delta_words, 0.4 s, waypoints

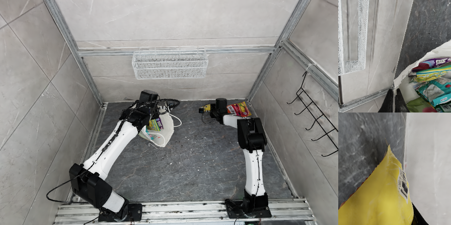R 310 850 751, -2 55 83, -1 -83 55, 40. L -88 579 531, 6 57 82, 23 79 -57, 3. Camera 903, -1 77 64, 100 1 0

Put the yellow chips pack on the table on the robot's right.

R right 6 down 8 away 1 tipnear 1 close 2 L close 3
